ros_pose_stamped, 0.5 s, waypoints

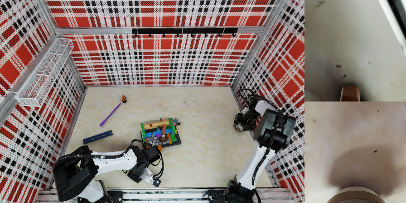R 374 -480 26, 6 3 -100, -44 -90 -5, 55. L 112 127 14, 2 1 -100, -85 53 -1, 13. Camera -121 64 886, 64 -1 -77, -1 -100 0
right_pose: {position: {x: 0.3741, y: -0.4795, z: 0.0262}, orientation: {x: -0.973, y: 0.227, z: -0.024, w: 0.021}}
right_gripper: {position: 0.0549}
left_pose: {position: {x: 0.1116, y: 0.1271, z: 0.0137}, orientation: {x: -0.485, y: 0.875, z: 0.002, w: 0.010}}
left_gripper: {position: 0.0134}

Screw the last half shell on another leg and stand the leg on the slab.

right_pose: {position: {x: 0.3693, y: -0.4579, z: 0.0612}, orientation: {x: -0.983, y: 0.176, z: -0.046, w: 0.025}}
right_gripper: {position: 0.0149}
left_pose: {position: {x: 0.1126, y: 0.1462, z: 0.0589}, orientation: {x: -0.610, y: 0.792, z: 0.024, w: -0.020}}
left_gripper: {position: 0.0000}
